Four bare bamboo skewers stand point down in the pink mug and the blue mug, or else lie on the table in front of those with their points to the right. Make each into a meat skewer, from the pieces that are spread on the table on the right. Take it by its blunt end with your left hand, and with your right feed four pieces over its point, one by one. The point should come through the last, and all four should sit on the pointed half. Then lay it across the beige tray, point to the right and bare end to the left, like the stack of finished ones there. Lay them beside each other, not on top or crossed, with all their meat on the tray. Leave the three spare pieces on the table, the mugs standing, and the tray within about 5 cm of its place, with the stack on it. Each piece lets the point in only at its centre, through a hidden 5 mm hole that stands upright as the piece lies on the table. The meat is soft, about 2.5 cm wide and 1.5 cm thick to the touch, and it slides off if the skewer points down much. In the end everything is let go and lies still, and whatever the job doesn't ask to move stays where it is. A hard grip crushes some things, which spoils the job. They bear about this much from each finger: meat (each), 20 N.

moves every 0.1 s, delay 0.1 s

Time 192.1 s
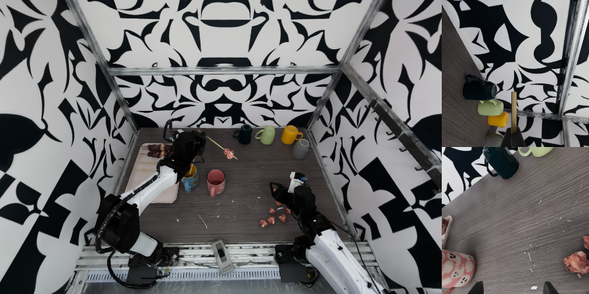C551 R566693350470550581583555497052 L485656397533525591519404520003

R515544486480491479500 L496501502
R515538487480492478500 L496501502
R513527489483491479500 L496501502
R514522490484492479500 L497501501
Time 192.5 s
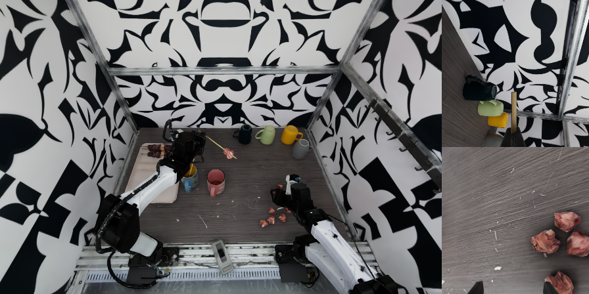C551 R570706347477571566593537493052 L485656397532525591519404520003

R512515491489495484500 L498501501
R512515491488495483500
R511515490487496483500
R509513491488496485500
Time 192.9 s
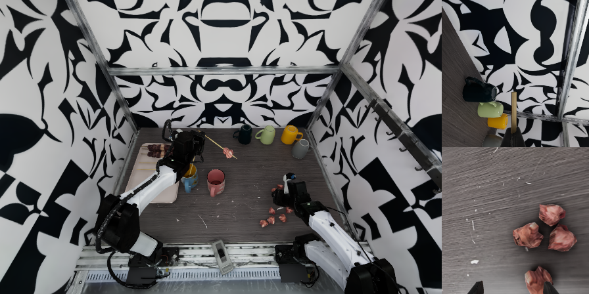C551 R573710346486582556598521494052 L484656397532525592518404520003

R509512490488496485500
R510511489489497486500
R509511489489497487500
R510511489491497489500
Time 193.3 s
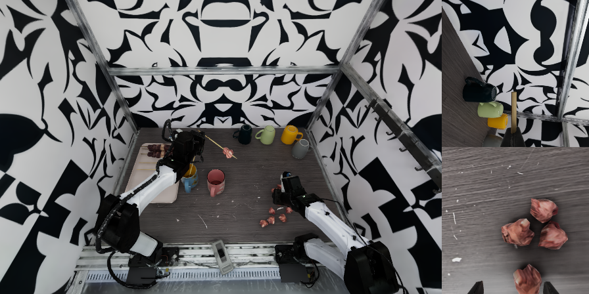C551 R575713346496588547600507496052 L484656397532525591518404520003

R510512489492498492500
R508510489494498494500
R506508490495499495500
R505506491496499496500
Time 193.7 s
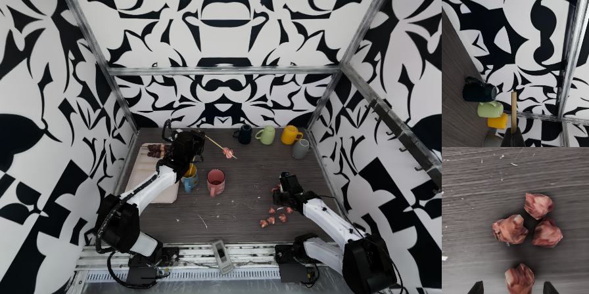C551 R576715345499590544600503497052 L484656397532525591518404520003

R505506491496499497500
R504506490496499497500
R504506490496499497500
R504506491496499498500
